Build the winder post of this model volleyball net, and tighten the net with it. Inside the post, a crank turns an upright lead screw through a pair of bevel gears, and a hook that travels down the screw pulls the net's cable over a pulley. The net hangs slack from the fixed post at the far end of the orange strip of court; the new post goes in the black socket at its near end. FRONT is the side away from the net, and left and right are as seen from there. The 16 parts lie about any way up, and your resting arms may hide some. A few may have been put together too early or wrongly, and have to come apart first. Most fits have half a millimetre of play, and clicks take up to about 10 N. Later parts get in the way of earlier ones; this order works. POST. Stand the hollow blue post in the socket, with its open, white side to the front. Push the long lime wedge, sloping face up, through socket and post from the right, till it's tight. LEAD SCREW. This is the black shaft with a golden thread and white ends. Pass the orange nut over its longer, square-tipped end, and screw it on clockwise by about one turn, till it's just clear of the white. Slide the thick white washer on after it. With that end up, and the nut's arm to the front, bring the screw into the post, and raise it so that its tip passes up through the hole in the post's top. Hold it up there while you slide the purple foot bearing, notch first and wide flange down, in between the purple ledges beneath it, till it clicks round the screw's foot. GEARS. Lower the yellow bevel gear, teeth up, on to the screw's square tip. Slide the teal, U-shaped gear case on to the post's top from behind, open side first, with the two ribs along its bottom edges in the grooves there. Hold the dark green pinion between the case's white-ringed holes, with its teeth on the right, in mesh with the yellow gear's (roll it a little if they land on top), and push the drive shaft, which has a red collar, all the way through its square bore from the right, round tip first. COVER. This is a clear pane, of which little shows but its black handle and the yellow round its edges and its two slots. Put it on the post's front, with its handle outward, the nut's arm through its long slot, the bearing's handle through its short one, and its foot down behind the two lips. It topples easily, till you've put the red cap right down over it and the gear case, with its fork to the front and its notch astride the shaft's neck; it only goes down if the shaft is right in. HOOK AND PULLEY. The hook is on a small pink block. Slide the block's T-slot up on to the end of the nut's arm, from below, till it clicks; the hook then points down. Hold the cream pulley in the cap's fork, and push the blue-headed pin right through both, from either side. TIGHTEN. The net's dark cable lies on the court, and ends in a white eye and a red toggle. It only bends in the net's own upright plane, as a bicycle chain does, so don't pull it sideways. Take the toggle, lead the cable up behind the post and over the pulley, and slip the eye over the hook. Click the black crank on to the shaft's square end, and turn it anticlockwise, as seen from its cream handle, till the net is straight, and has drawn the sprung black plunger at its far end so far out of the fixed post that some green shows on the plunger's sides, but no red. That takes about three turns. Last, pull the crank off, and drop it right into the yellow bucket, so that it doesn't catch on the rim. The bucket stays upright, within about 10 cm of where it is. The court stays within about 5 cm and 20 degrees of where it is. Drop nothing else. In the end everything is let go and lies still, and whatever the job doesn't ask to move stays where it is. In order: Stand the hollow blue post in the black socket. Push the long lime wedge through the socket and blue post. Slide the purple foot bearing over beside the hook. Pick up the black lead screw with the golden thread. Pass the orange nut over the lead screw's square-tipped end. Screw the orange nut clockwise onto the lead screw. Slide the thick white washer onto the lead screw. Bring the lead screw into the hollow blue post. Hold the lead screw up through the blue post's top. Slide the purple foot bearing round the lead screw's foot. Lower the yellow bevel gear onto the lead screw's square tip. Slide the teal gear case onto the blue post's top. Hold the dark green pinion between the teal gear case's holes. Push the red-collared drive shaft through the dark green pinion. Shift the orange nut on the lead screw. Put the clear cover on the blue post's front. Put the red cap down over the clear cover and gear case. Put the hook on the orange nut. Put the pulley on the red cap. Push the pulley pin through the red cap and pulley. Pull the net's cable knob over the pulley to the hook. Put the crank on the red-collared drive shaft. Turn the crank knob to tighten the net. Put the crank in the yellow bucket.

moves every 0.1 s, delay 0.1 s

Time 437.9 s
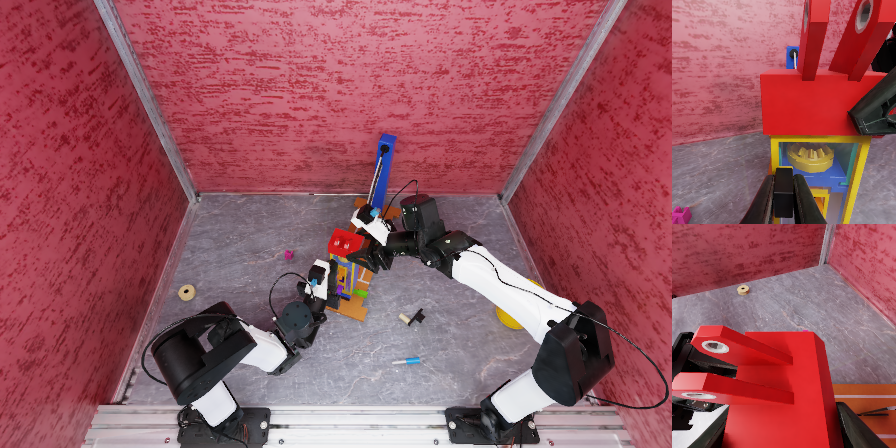C550 R511662367420551531535499594065 L499674363536490593593499464012

R498503500
R499502500
hold
hold
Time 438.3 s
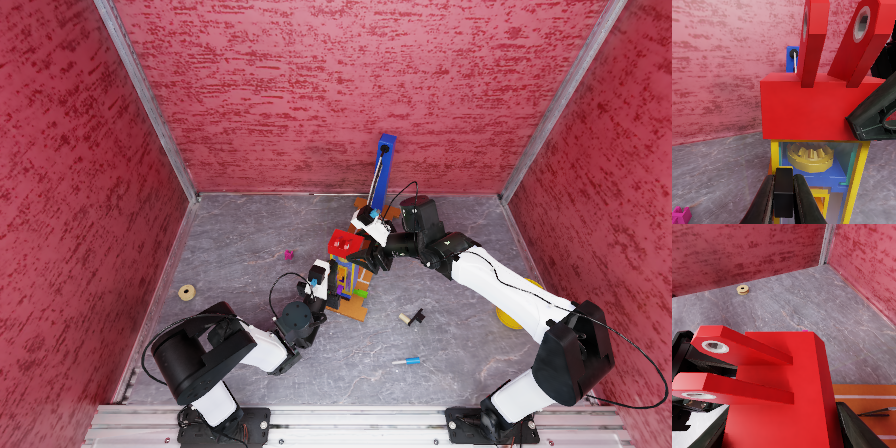C550 R511662367420551531535498594065 L499674363536490593593499464012

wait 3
R499505500
R499508500
R499509500
R500510500
R499509500
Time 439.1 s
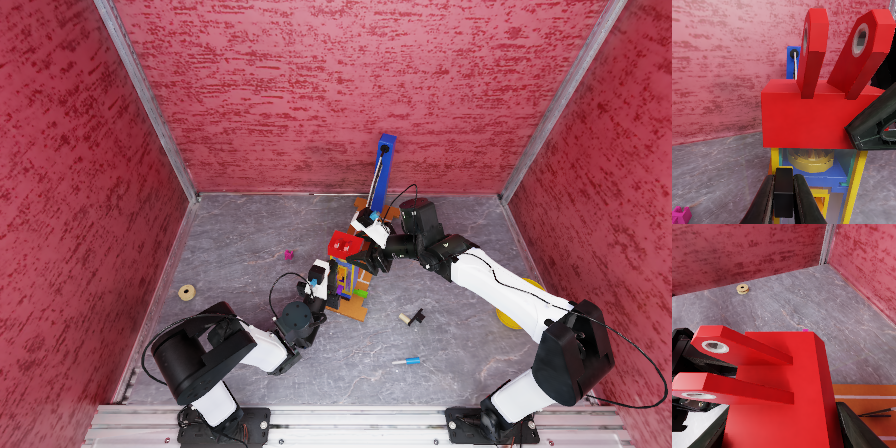C550 R511664367419551531535498594065 L499674363536490593593499464012

R499508500
R499508500
R499506500
R499505500
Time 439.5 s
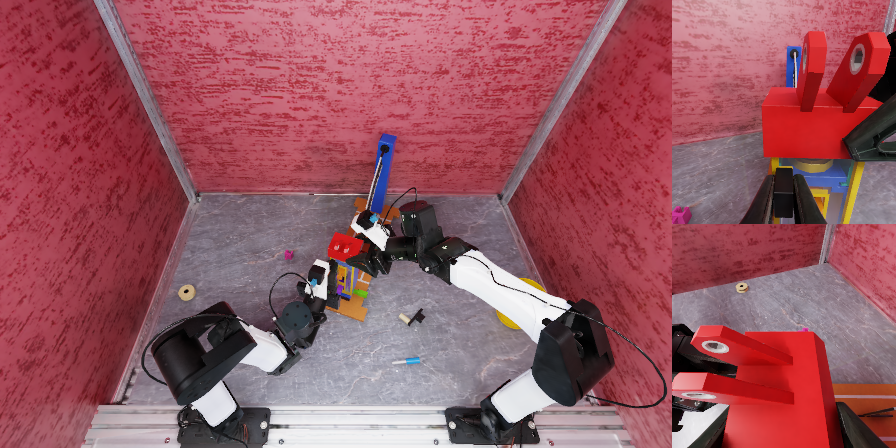C550 R511665367419550531535498594065 L499674363536490593593499464012

R499504500
R499504500
R499504500
R499504500
R499504500
R500504500
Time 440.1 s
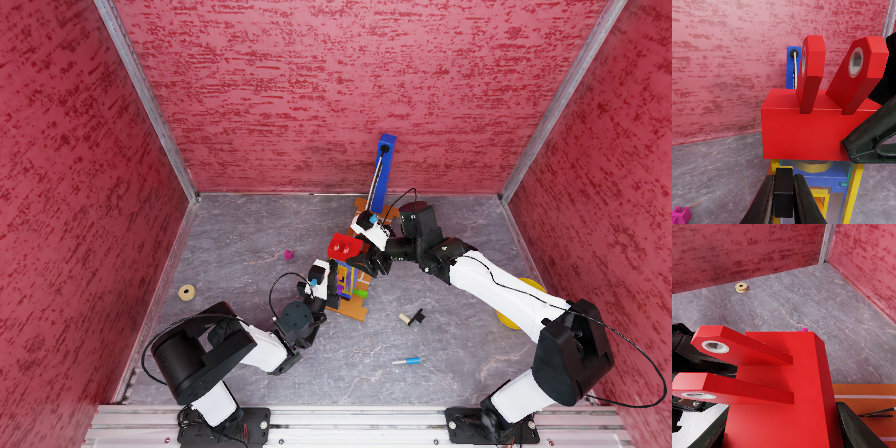C550 R510666367419550531535498594065 L499674363536490593593499464012

R500503500
R500503500
R500503500
R500503500
R500503500
R501502501500501500514 L501501500500500500514
R502500502500501500512 L502501499499501500512
R502500502500501500511 L502500499500500500510
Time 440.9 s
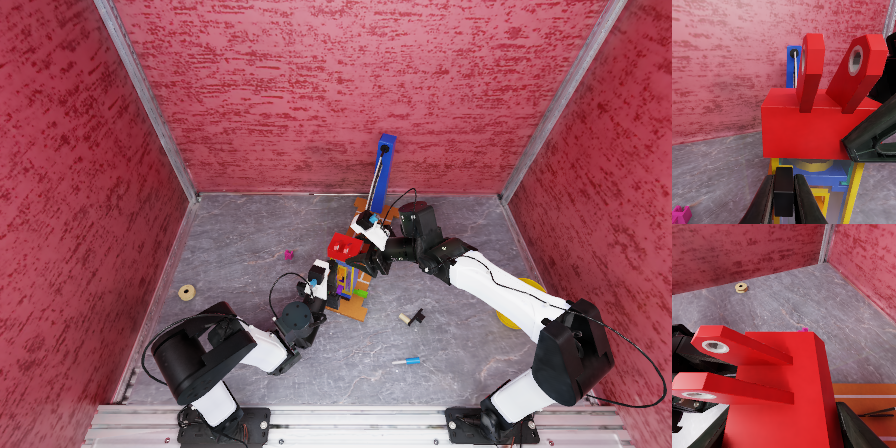C550 R510666367420550532535498594070 L499676363536493593593500464018

R502498502 L502483500504500495500
R509492498 L500474494507500492500
R514489496 L497472490508500491500
R515488495 L497470490508500490500
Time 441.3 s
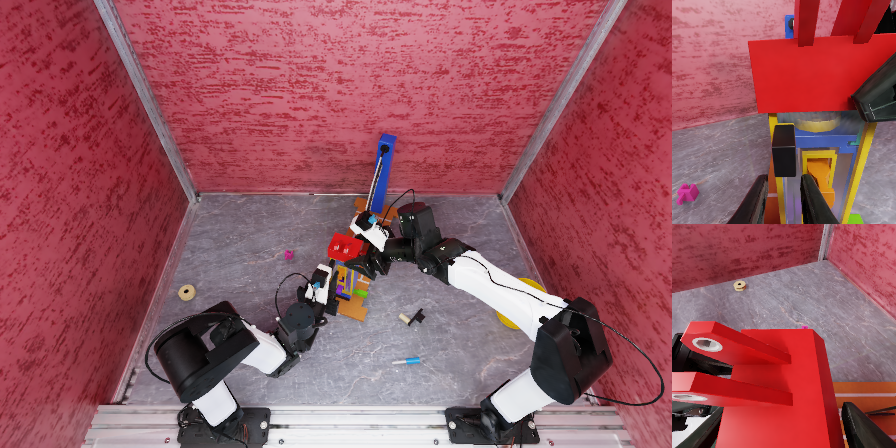C550 R510667368420551532536498593076 L499683362537502593593504463023

R517485493 L497463490510500489500
R517481491 L497458491511499487500
R517480490 L496458491511499487500
R515482489502498501500 L497459492511499487500
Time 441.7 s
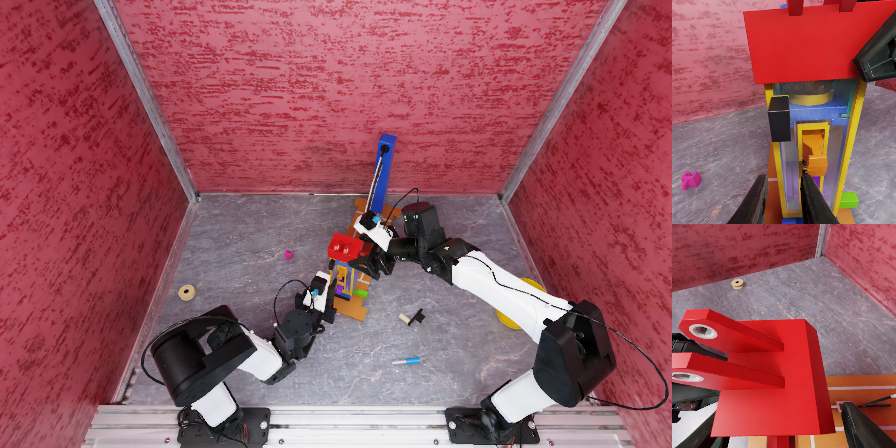C550 R514666367421552533537499593076 L497685358538504593592506462023

R515484489502498501500 L496458493511498487500
R514485489501498501500 L497458493511499487500
R515485489501497501500 L497457493511498486500
R512485491502497501500 L498457495511498486500
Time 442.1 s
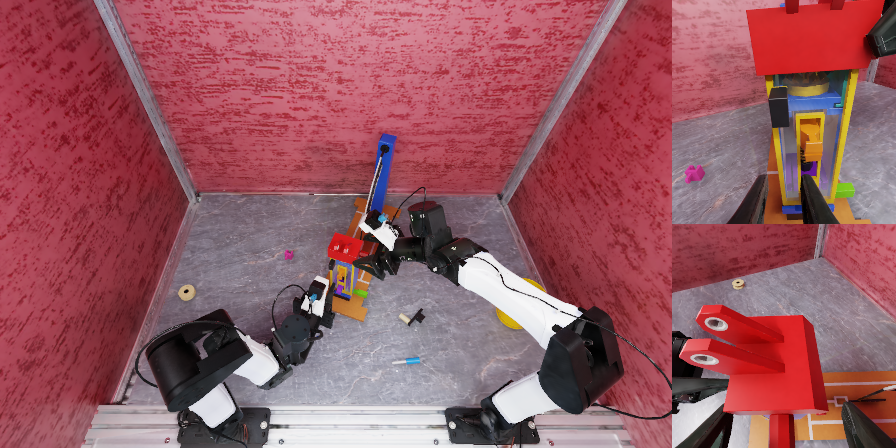C550 R516665366421552532537499593076 L496686355538504593592506462023

R510486491502497501500 L499458498511499487500
R507486492502498501500 L499458500511499487500
R506486492502498502500 L499458501511499487500
R506485493502498502500 L500458500511499487500
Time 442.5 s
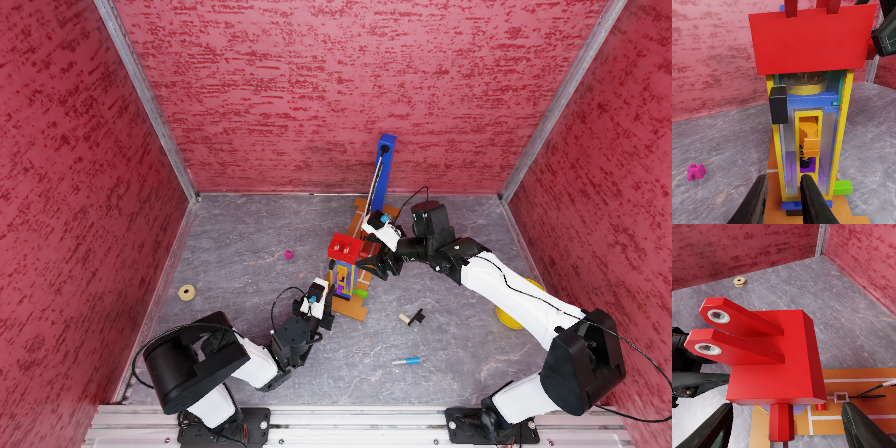C550 R517665366421553532537499593076 L496685355537504593592506462023

R506485493503498502500 L500458500511499487500
R505487494502498502500 L499461501510499487500
R503492496 L500469501508499490500
R501499498 L501477501506499492500
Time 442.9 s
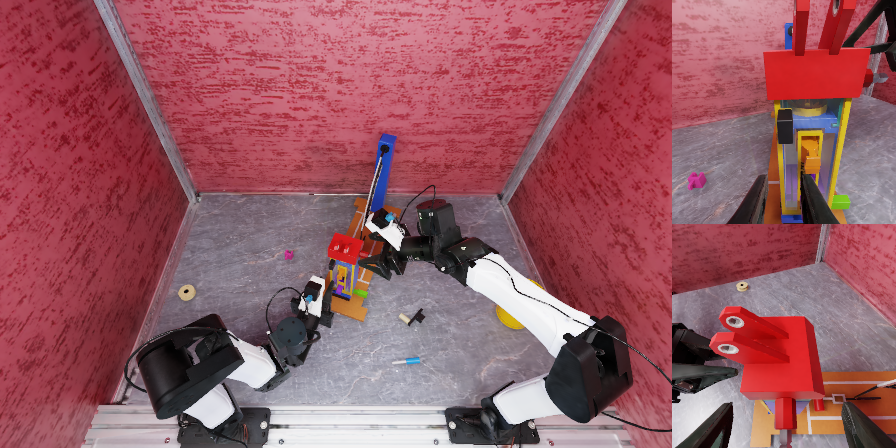C550 R518661365420550532536498593076 L496680355537498593593502463023

L501484501505500495500
L501491500503500497500
L501497500
L502501500
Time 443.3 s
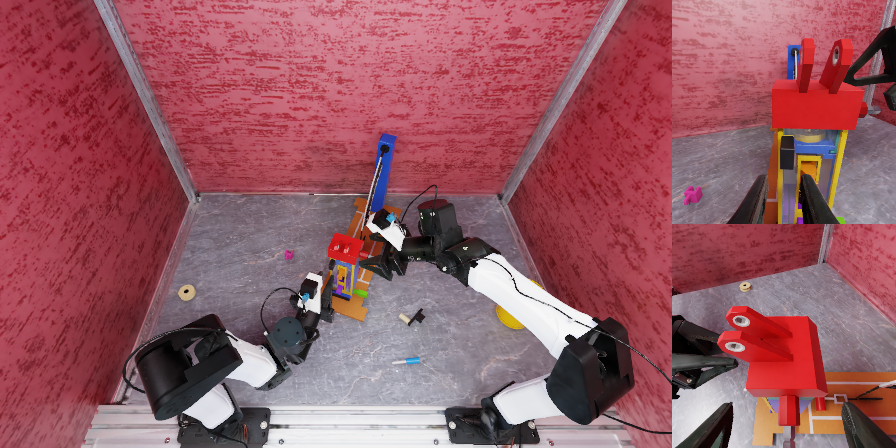C550 R519661364419550531535498594076 L496674355536490593593498464023

L502503500
L501504500
L501505500
L501505500
L501505500
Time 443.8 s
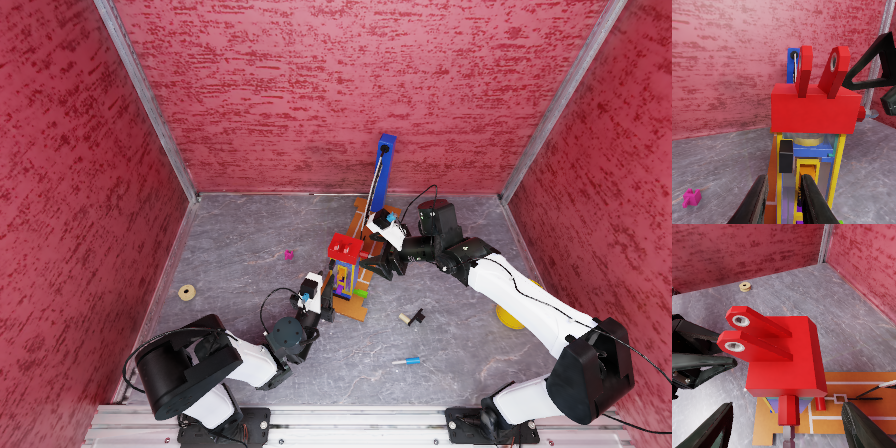C550 R519661364419550531535498594076 L496674355536490593593498464023

L500504500
hold
hold
hold
R512505500499506499500 L488509507496499503524
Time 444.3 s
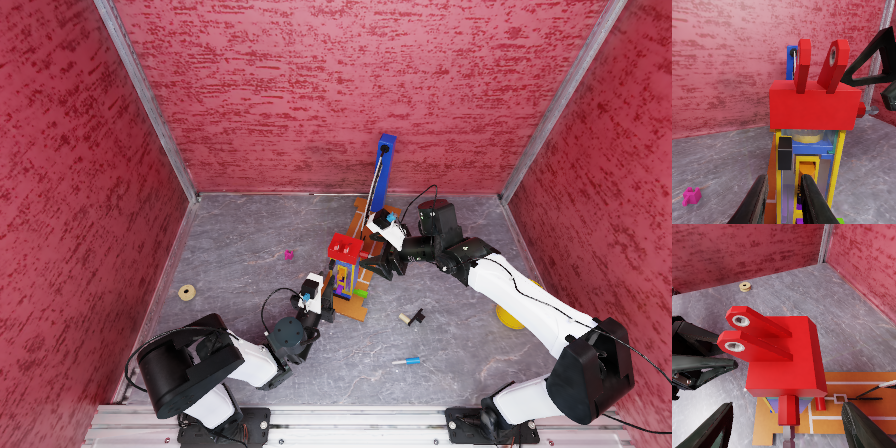C550 R519661364419550531535498594076 L496675355536490593593498464023

R525510500498511498500 L476516513493498505524
R527511499498512497500 L475517512492498506514
R531507498499514497500 L473522511491500506500
R531505498499516498500 L475528511489502506500
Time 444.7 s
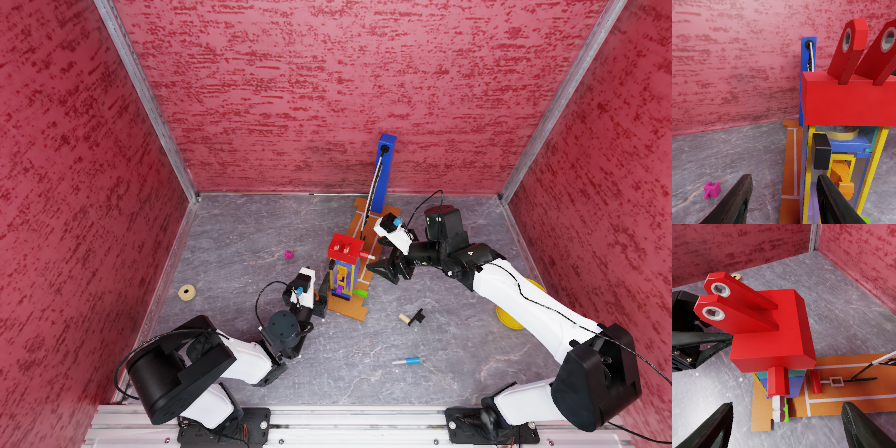C550 R525665364424553537543499590076 L489677359532495595595501468046

R536510497498518497500 L470534514487501507500
R527508498498514498500 L481526507489503505500
R527508499498514498500 L485525507490505503500
R530510499497515497500 L483527510491505502500
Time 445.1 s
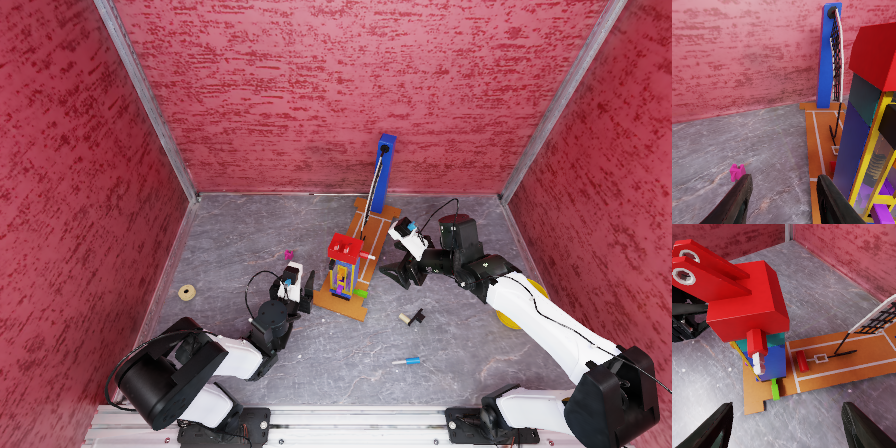C550 R533667363430555545554499584076 L480684364529506596596505471046

R536513497496517497500 L475533515490504502500
R528509497497513497500 L485528508491505501500
R528510496497514497500 L489523508494507500500
R530512496497515497500 L489521511496507498500
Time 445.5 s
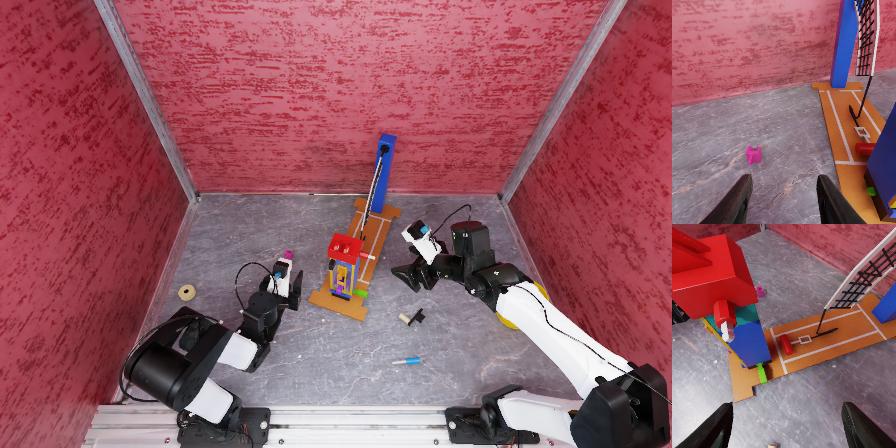C550 R543670363438558553565499576076 L472693369529516595595505470046

R537516495496517497500 L482528517495506499500
R529511496497514497500 L489515513498506498500
R528511496497514497500 L493505515501507497500
R530513496497515497500 L492505518503508497500
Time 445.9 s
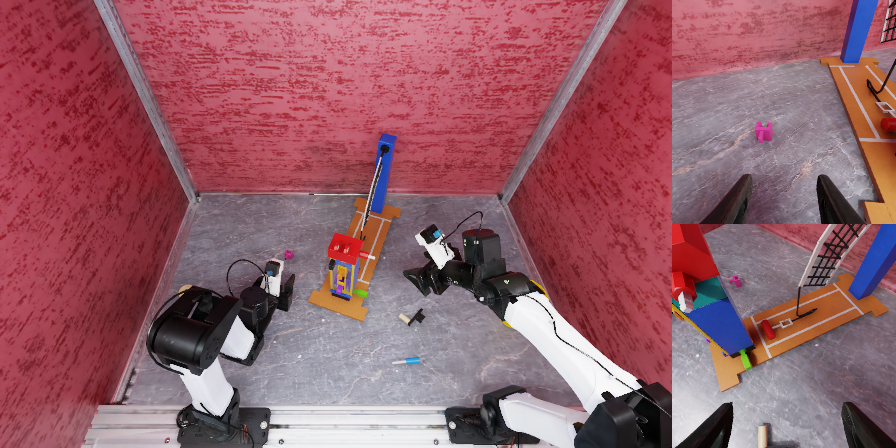C550 R551673363447561559574499568076 L465703373529525592595502470046

R537516495496517497500 L484515523500506498500
R529512496496514498500 L490512515500506499500
R523509496497511498500 L497507516502507498500
R517508496498509498500 L501504517503507498500
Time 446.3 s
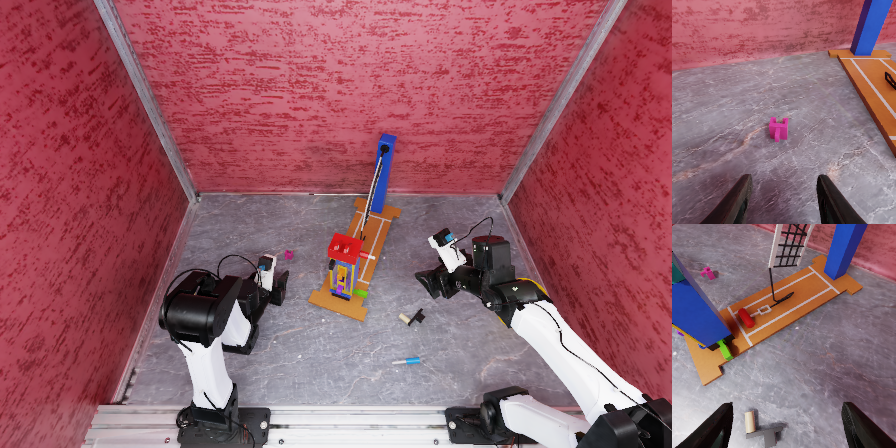C550 R560677362457564563582499557076 L460709380532527591594500467046

R517509495498509498500 L498508520501505499500
R516507495498508498500 L497507517500504499500
R514506496498507499500 L498505513501504499500
R511505497499506499500 L499507507499503499500
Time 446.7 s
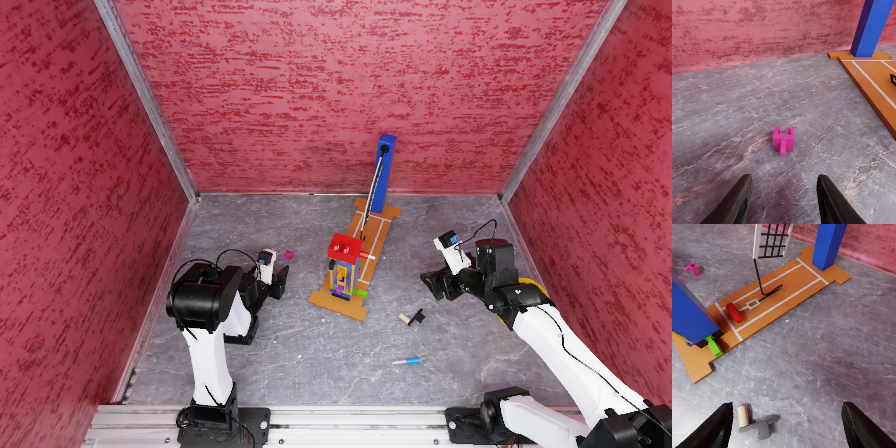C550 R564678362461566565585498552076 L459711386534525590594499465046

R507504496499504500500 L502507505
R505503496499503500500 L504503505
R504502497 L505503507
R503501497 L506506506
